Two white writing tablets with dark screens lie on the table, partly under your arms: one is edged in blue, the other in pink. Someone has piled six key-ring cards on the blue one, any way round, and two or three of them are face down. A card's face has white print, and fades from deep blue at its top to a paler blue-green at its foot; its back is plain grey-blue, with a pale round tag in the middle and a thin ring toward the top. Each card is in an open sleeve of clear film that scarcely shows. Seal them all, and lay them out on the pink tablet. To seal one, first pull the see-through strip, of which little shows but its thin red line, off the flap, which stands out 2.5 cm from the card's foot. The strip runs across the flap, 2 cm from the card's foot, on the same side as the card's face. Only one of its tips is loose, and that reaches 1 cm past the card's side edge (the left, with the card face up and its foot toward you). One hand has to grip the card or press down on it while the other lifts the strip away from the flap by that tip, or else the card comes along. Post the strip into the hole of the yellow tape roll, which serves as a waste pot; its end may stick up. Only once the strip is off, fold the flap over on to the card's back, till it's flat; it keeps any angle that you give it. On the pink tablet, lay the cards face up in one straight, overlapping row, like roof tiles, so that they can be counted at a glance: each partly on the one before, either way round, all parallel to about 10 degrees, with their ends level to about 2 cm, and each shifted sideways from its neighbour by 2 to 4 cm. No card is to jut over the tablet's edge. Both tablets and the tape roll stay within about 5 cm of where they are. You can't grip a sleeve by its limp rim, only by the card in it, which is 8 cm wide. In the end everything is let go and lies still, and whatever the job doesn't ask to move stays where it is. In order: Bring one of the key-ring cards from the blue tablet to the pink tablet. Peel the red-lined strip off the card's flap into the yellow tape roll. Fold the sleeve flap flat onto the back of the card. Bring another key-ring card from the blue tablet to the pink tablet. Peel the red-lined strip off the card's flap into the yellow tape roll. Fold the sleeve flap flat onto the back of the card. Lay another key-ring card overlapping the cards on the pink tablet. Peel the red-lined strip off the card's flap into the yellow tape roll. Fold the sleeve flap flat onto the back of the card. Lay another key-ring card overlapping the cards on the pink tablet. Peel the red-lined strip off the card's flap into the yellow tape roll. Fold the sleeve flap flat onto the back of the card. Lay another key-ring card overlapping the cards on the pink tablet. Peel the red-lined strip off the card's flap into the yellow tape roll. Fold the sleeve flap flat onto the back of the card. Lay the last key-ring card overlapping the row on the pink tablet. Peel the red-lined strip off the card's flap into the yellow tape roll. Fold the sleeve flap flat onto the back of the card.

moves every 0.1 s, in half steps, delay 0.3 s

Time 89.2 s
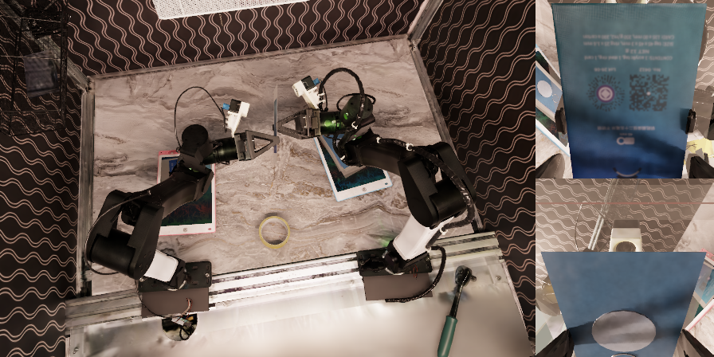C572 R497675341401495491492592539076 L498678334598501519508408462091

L500500500500500500487
L500500500500500500487
L500500500500500500487
hold
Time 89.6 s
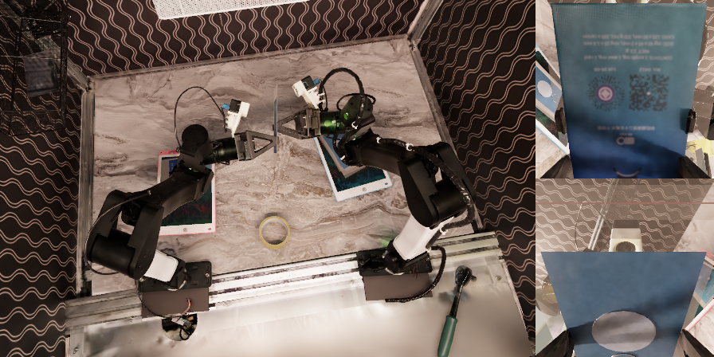C572 R497675341401495491492592539076 L498678334598501519508408462075

hold
hold
hold
R500500500500500500517
R500500500500500500517
R500500500500500500511
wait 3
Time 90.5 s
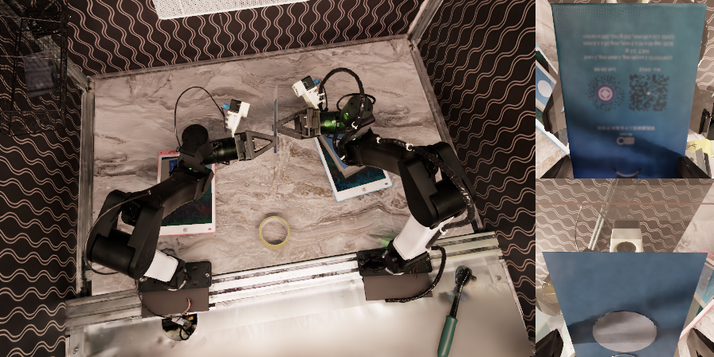C572 R497675341401495491492592539092 L498678334598501519508408462075

R530502503500506500500
R560504506500510500500
R584508508500514500500
R592520509499526496500 L474514500502496512490
R585526504497534493500 L448528498502490523490
R561534498502538486500 L444542497504488537490
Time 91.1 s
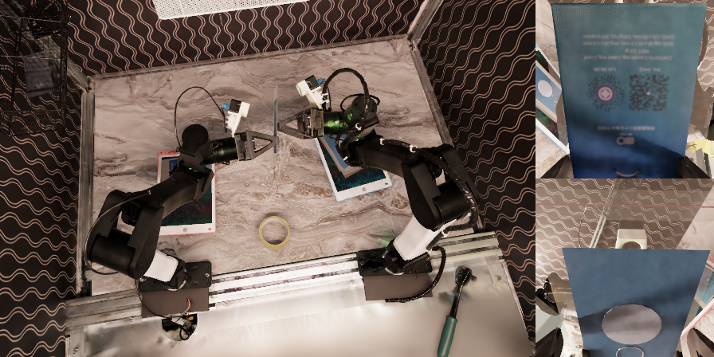C572 R500673341400494494492591541092 L498678334598501519508408462075

R544542503505542481500 L446550497507486546490
R531558511505542470500 L460568496503492553490
R526574512502542464500 L464578500501494559490
R522580512501538458495 L461578502498500561490
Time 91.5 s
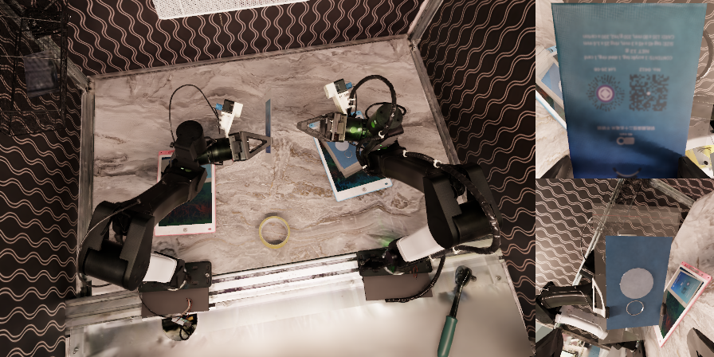C572 R512673341401496510501589545092 L492681335597511524520410460075

R523586508500534451495 L458574497498504561490
R520588501498528447494 L459572493498510561490
R520586499499524443494 L459578491494516560490
R520580499499520441494 L458582487490520559490
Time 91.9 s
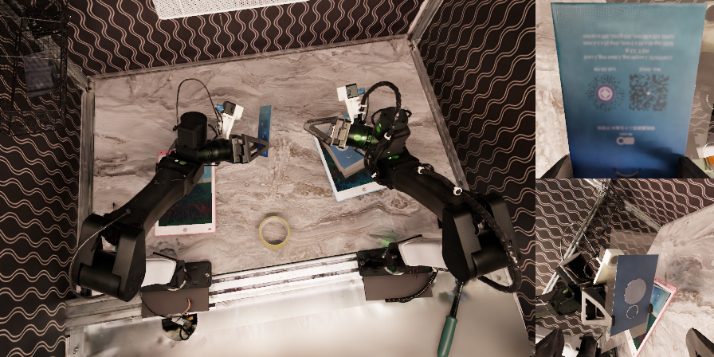C572 R516675342405507530522583551089 L489689336590535526543420458075

R518570501501516441494 L458578485489526557490
R520562499503512442494 L459570481487530553490
R521562497502508439494 L461564479486534550490
R523560496502504439494 L461562475484536548490
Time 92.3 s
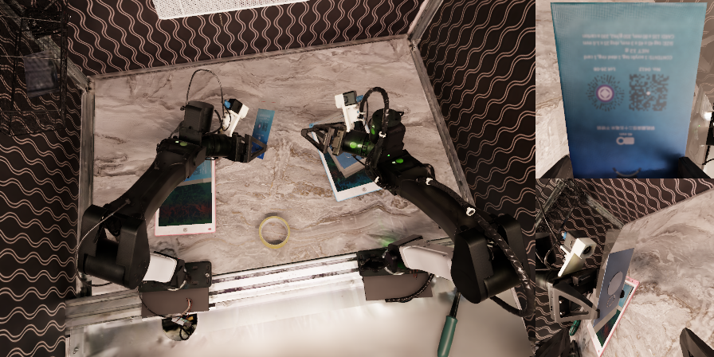C572 R517682342413528542547573550080 L485697338578558521561435454075

R523558494502502439494 L462558472481540543490
R524558492502500439494 L462554470479542541490
R524558490500496439494 L463550468475544539490
R524556492498494439494 L465548464474546536490
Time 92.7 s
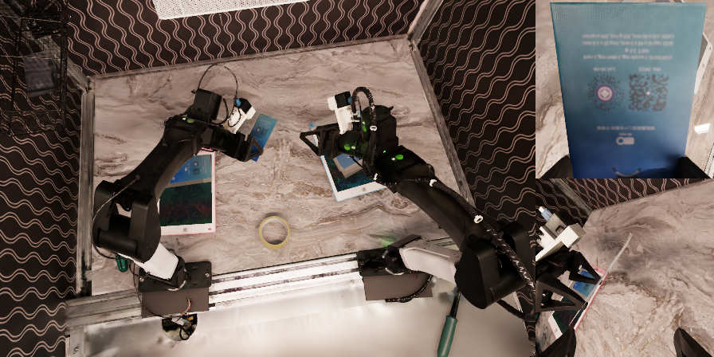C572 R519687342425547547566555551072 L481705340564576508567450445075

R525558494498492439494 L466546462474548536490
R524564492496490439494 L472532459477534527490
R524564490494488438494 L476518458481522517490
R503566492494488440494 L482506459482510509490
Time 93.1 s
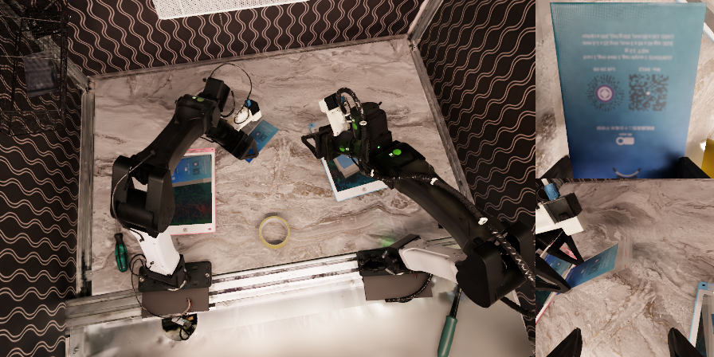C572 R520689342439562549577533555063 L478712342549587493563459434075

R483568495495488442494 L489500470487504504490
R468564497493492456494 L492500474488502502490
R471558501493498470494 L494500477488500502490
R481546505493504483494 L495500479490500500490
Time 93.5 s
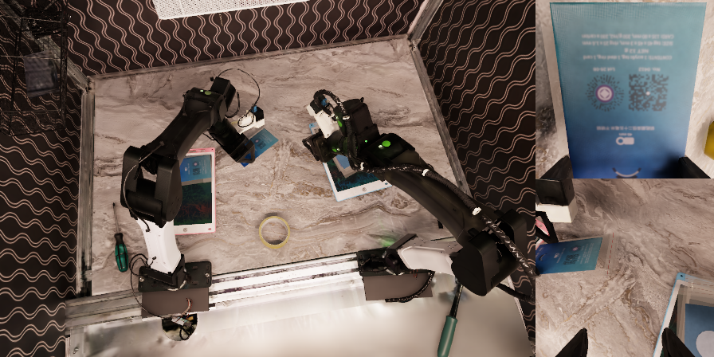C572 R520693342454575547579510560054 L475715340540590483558461429075

R483536505494506489494 L498500486492498501490
R481532503493504493494 L499500492
R481530503492504497494 L501502496
R485530504492506497494
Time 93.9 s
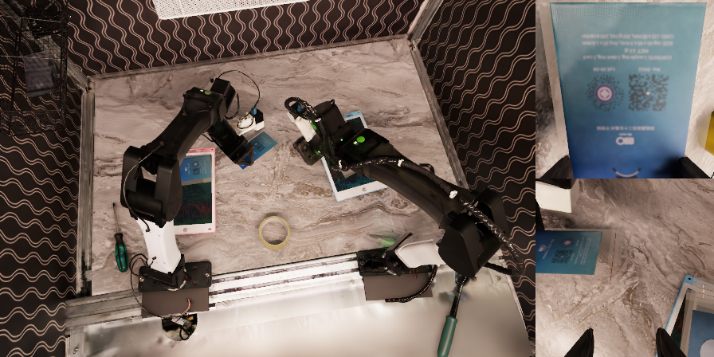C572 R514698342463581545577500564045 L475715338539590480558459429075

R483530503492506499494
R481528505492506499494
R481528505492504499494
R487526504494504499494
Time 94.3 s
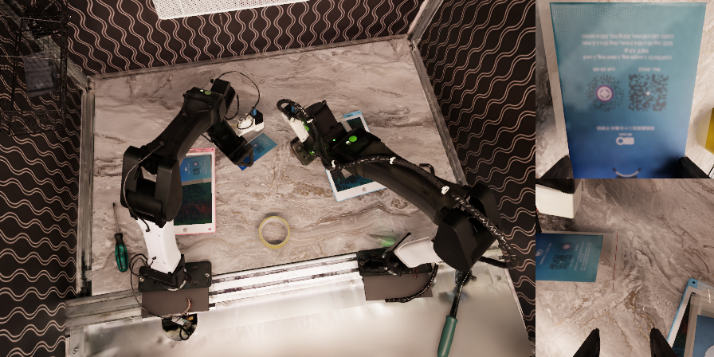C572 R511699342464582545577498564037 L474715337538590479558459430075

R491524503494504499495
R496524501492506499500
R498524500492506499500
R498526500492504499500
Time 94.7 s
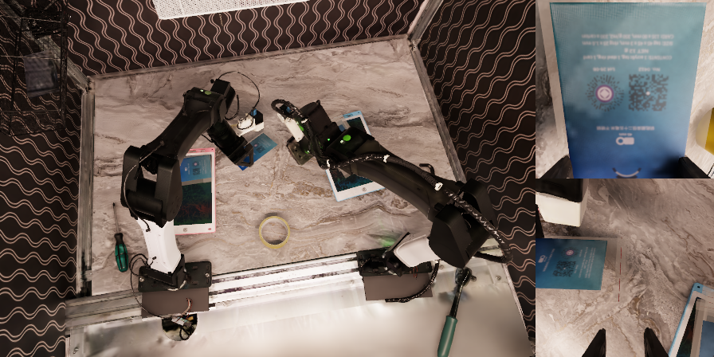C572 R509700343464582545577498564028 L475715337539590478558458430075

R498526500492504499500
R498524500494502499500
R498514498
R498506498
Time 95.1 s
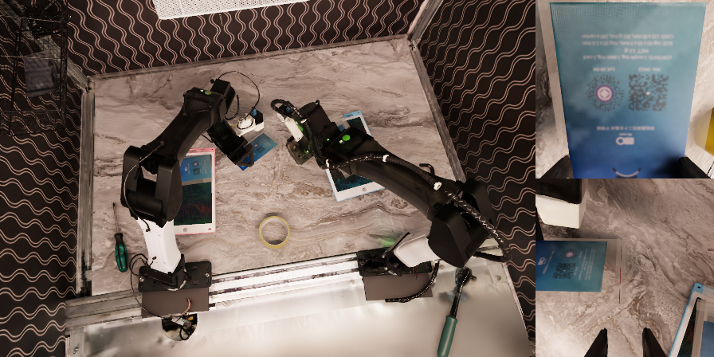C572 R509701343465582545577499563027 L475715337539590478558458430075

hold
R500504498
R501504496
R503504496
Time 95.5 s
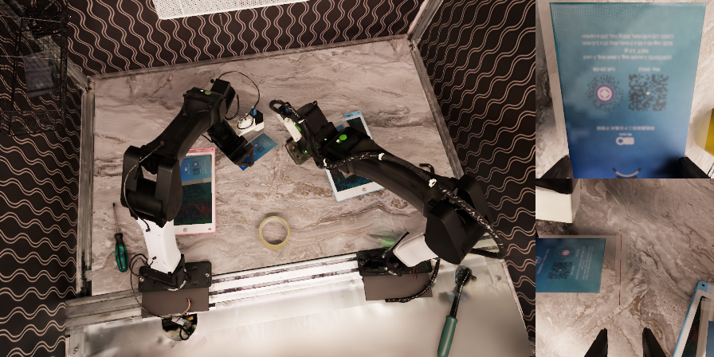C572 R509703343465583544578499562027 L475715337539590479558458430075

R503504496
R503504496
R503504496
R503504496
R502502498
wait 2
R493512505
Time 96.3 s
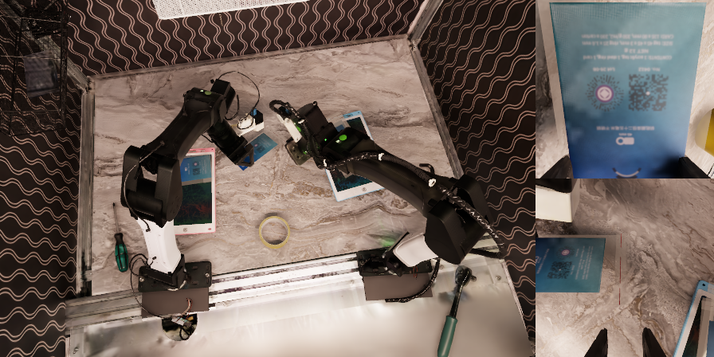C572 R509703343466583544578499562027 L475715337539590479558458430075

R486522510
R481530515
R479532515
R482522513
R484514514
R486510514
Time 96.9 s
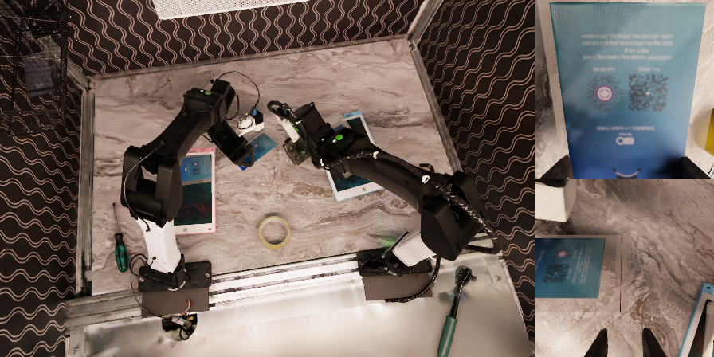C572 R507706344466583543578499562027 L475715337539590479558458430075

R488512514
R488514514
R488512514
R490506511
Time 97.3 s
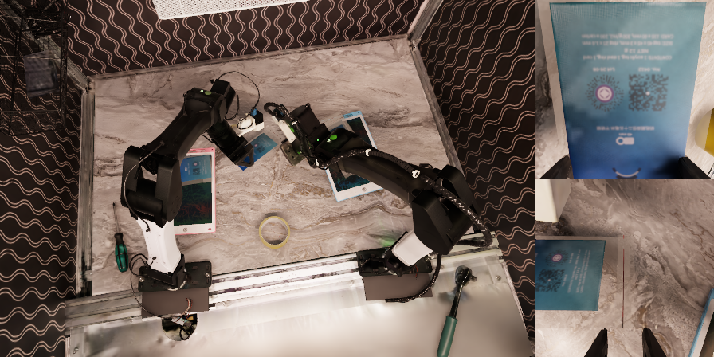C572 R506709345466584543578499563027 L475715337539590479558458430075

R492500509
R495496507
R495496507
R495496507
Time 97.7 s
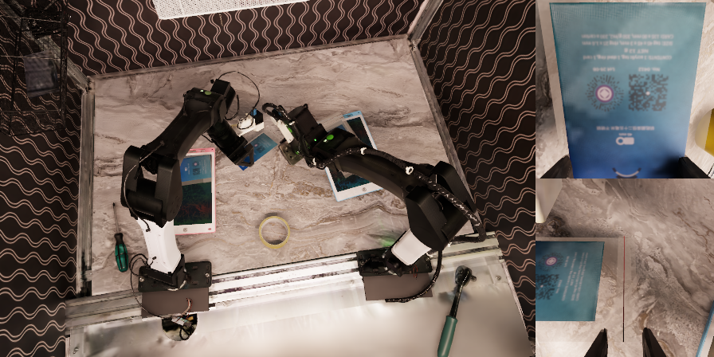C572 R505711346466584543578499563027 L475715337539590479558458430075

R495498505
R495496505
R497496506
R497494506
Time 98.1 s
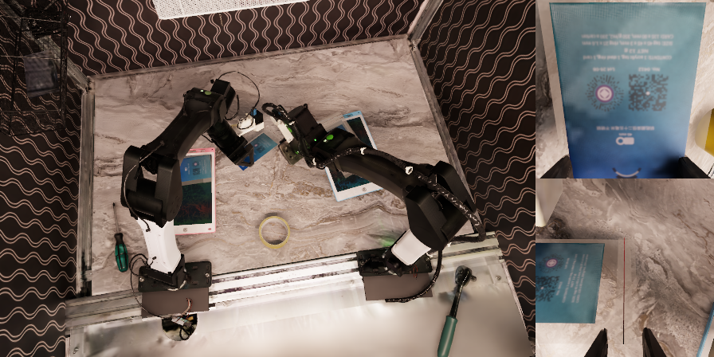C572 R505712347466583543578499563027 L475715337539590479558458430075

R497494504
R497496504
R500498502
hold
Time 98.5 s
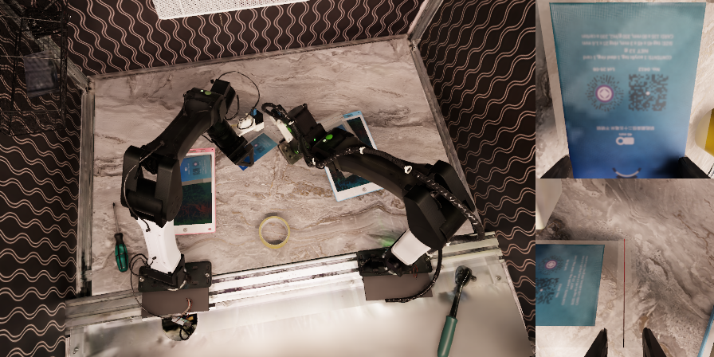C572 R504711347466583543578499563027 L475715337539590479558458430075

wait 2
R500500500500502500495
R500500500500502500495
R500500500500502500490
R500500498500500500490
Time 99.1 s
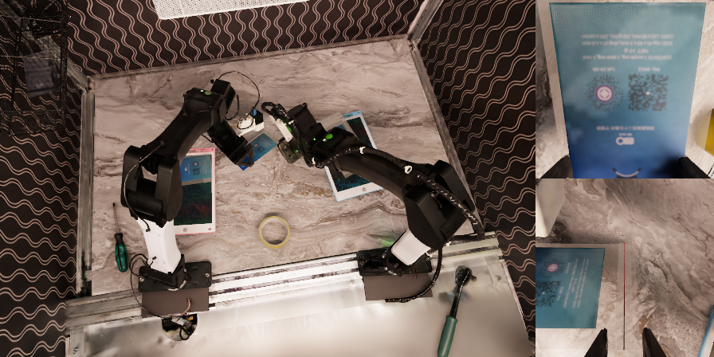C572 R504711347465583544578499563026 L475715337539590479558458430075

R500500498500500500491
R500500498500500500493
R500500498500500500495
hold
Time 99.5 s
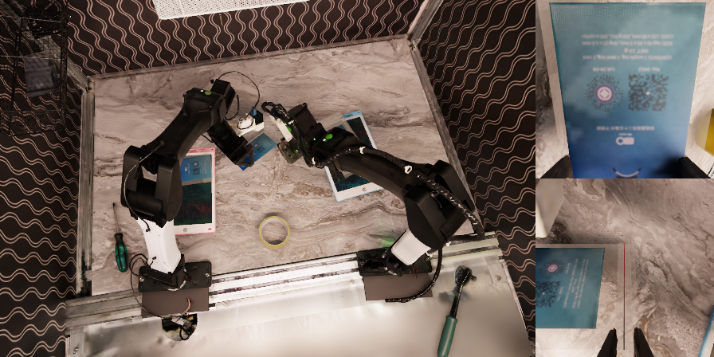C572 R504711347465583544578500562013 L475715337539590479558458430075

hold
hold
hold
hold
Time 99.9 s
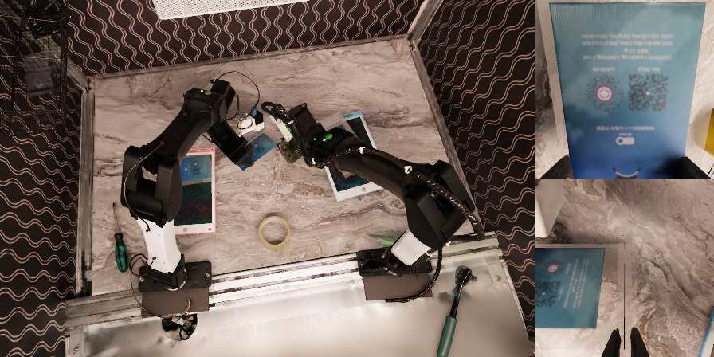C572 R504711347465583544578500562010 L475715337539590479558458430075

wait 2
R501490516506500503500
R503480533509500508500
R499466544515500510500
R494452552518500513500
R497456546516500511500
R500466538513500508500
R501470533511498506500 L494500497
R501472531512498504500 L492500497
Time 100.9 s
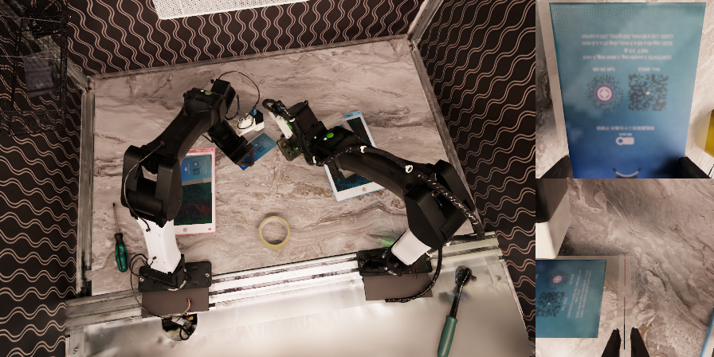C572 R503709350462580546578501562010 L475715337540589479558457431075

R501472531512500504500 L492500497
R501472531512500504500 L492500497
R499472528512500504500 L494500497
R500476524510500504500 L493500495
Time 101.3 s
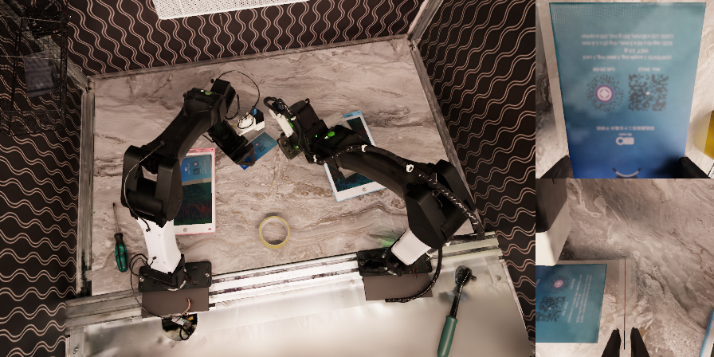C572 R503708350461580546578501563010 L476715337541589479558457431075

R499480520510500504505 L493502493
R501486516508502503500 L491502490
R502490512506502501500 L491502490
R504494511 L491502490
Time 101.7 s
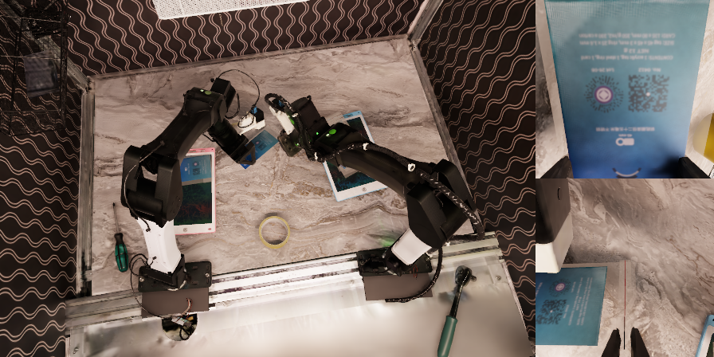C572 R503707352460579547577501564010 L476715338542589480558457431075

R507494509 L491502490
R507496509 L491502490
R507496509 L493502491
R507496507 L493502491
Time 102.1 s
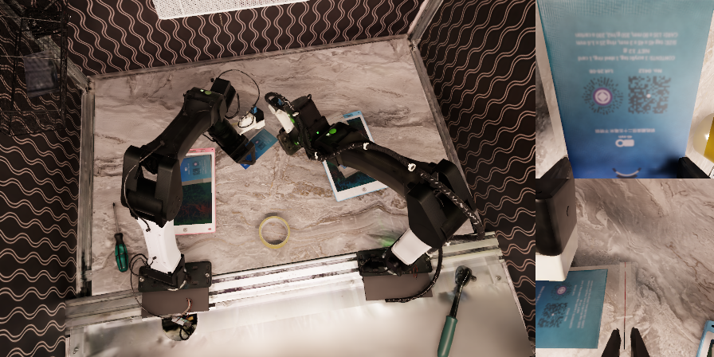C572 R502706353459577548576501564010 L476715338542589480558457431075

R507496507 L493502491
R507498507 L493502491
R507498507 L493502491
R507498507 L495502491
R507498507 L493502491
R507498507 L493502491
R507498505 L493502491
R507500505 L495502491
R513498510495508505500 L495502491
R516498513490514515500 L495502491
R518498515485516518500 L493502491
R520498515482518521500 L492502489
R522498516480520523500 L492502485493502503490
R520500515483520519500 L491504482493502503490
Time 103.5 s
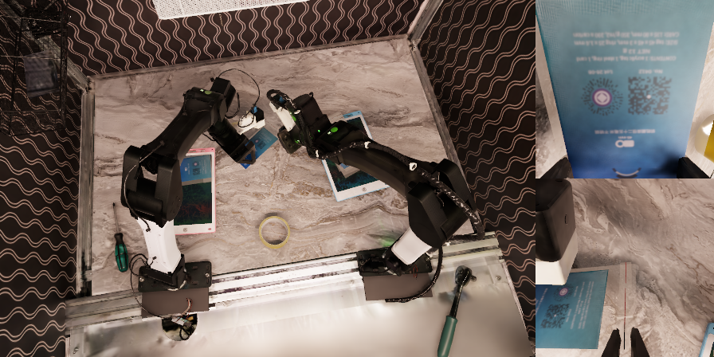C572 R502705353456577547577506563010 L476715339542589481558458430075

R520504511486516512500 L493502481491502503490
R498522473481504507500 L512494504499496492490
R468534436475488504500 L526488529510494485490
R459538426473484504500 L529490535513494484490
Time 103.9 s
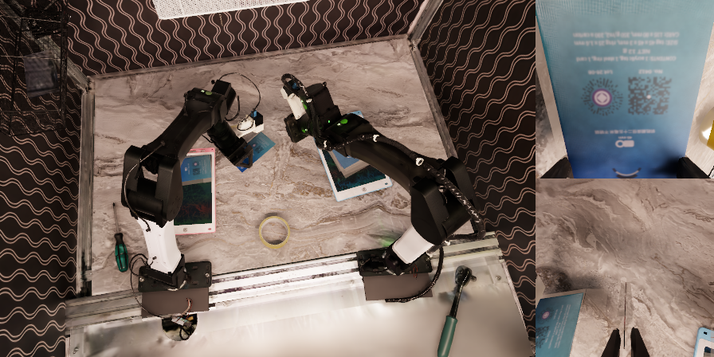C572 R508701362455572552584514553010 L473716335535591476558459430075

R459538426473484504500 L527490535513494484490
R467538432475484502500 L525490532512494486490
R482536446478488500500 L518492527510496489490
R498532463482492499500 L511494518507496495490
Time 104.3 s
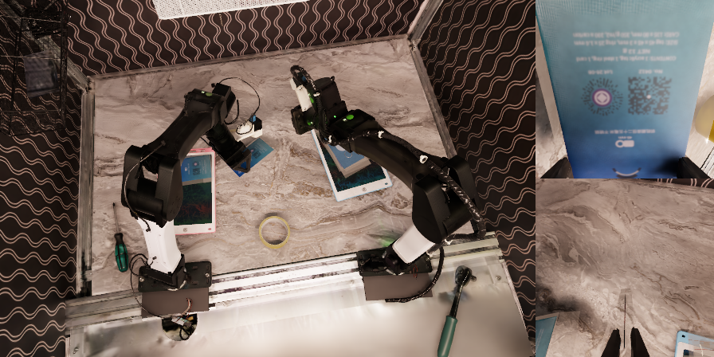C572 R509700365456571555586515549010 L472716333534590473558457431075

R504520478488496498500 L504498511
R502510488
R501504496
hold
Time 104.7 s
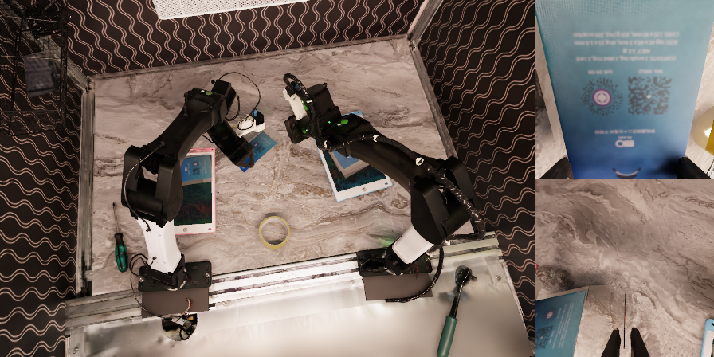C572 R506704358453575546583520552010 L475715336539589478557458430075

hold
R499496504
R499496504
R499496504
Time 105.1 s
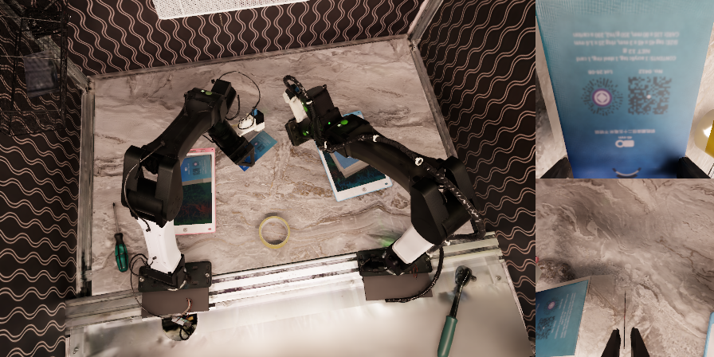C572 R506705357453576544583521552010 L475715337540589479558458430075

R499496504
R499496504
R499496504
R499496504
R508462487507496493500
R519428473512492486500
R515420446513490484500
R509424431513490484500
R507452422507492483500
R506486416499496482500
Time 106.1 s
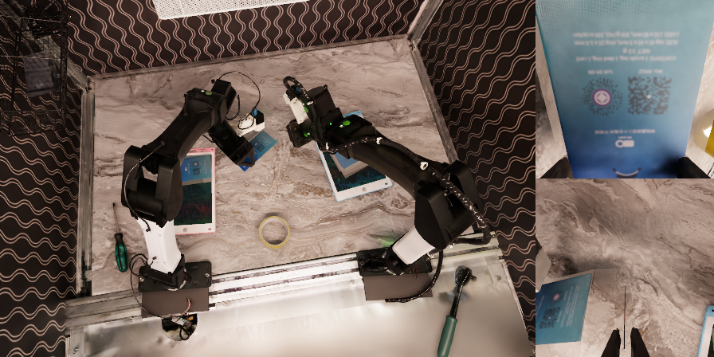C572 R507701354454577545582518554010 L475715337539589478558458430075

R508510414493500481500
R509522408491502480500
R513520435492504485500
R512516437492506487500
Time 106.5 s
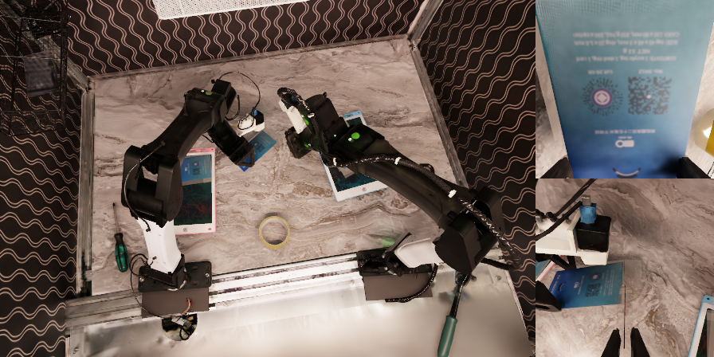C572 R505689342454575547579511560010 L475715337539589478558458430075

R511512435494508487500
R506514416492506487500
R509512435494506489500
R512512439494508489500
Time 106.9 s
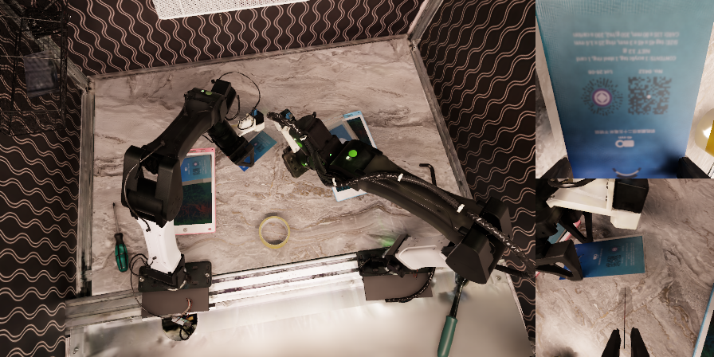C572 R504690330457579544578508562010 L475715337539590478558458430075

R512514437494510487500
R507514418494508485500
R510514437496508487500
R514510441496510487500
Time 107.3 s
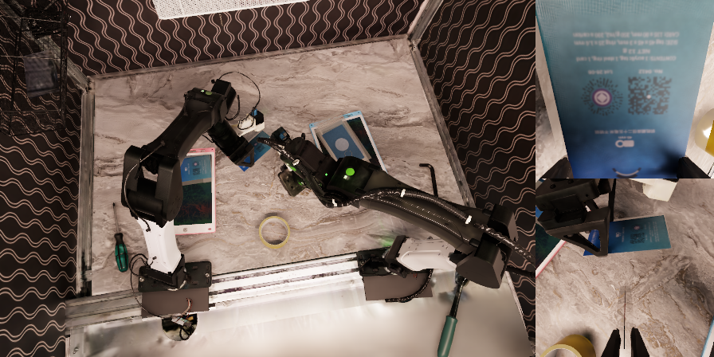C572 R502690318459581541577507563010 L475715337539590478558458430075

R514508441496510487500
R510506427496508487500
R507502444498508489500
R506496448499510492500
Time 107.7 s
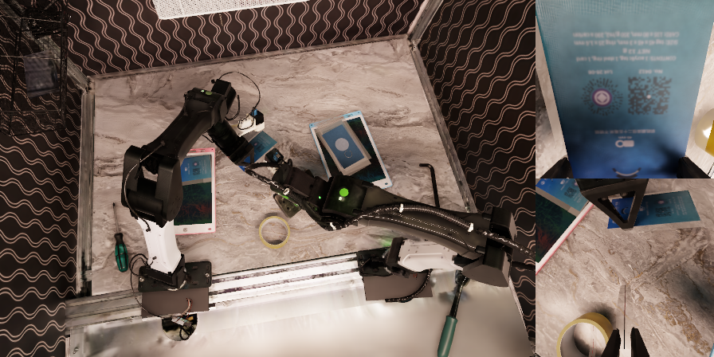C572 R500691305462584539577505564010 L475715337539590478558458430075

R503494446500512490500
R500498427500508488500
R502504450500510488500
R505528458500512488500
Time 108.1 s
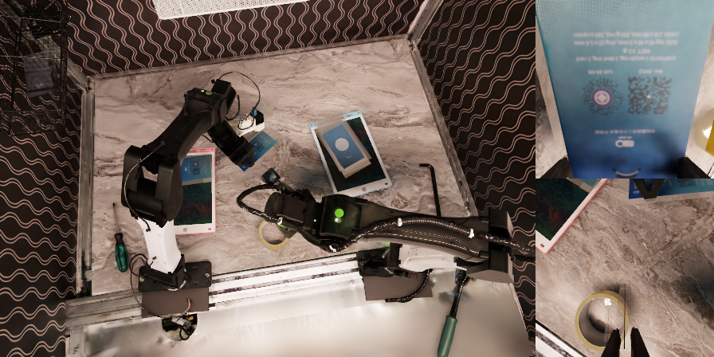C572 R499692294465586536576503565010 L475715337539590478558458430075

R504546462500512486500
R502546464502510488500
R503562480502508488500
R507568507504510490500
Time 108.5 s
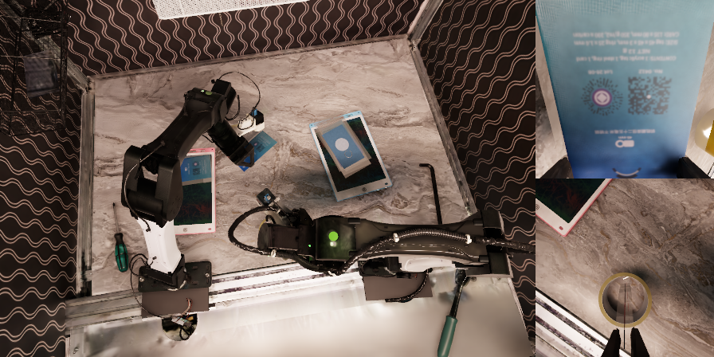C572 R498692282467588535576503565010 L475715337539590478558458430075

R503570519505510493500
R499556518505508495500
R493544517505506497500
R493538519504506499500
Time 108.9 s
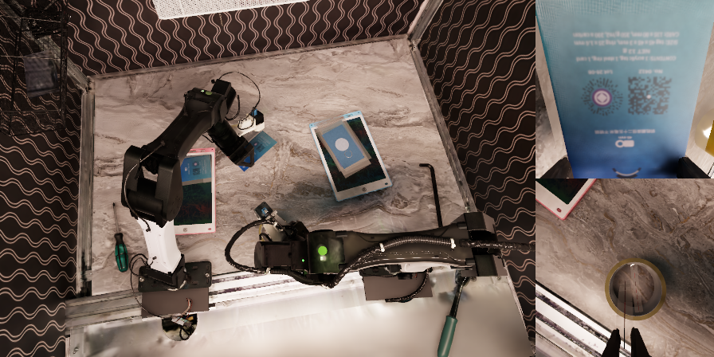C572 R497699277470589534576501565010 L475715337539590478558458430075

R496538522505506497500
R500538522505506495500
R501536520505504493500
R501534518505504493500
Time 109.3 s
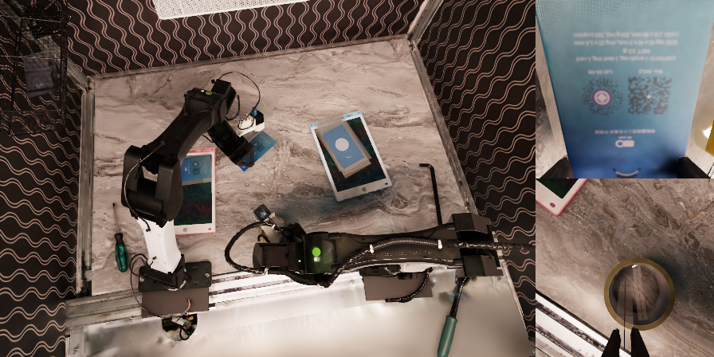C572 R496704278469589534576502565010 L475715337539590478558458430075

R503534519505504493500
R505534519505504493500
R507528519505502493500
R509524518505502493500
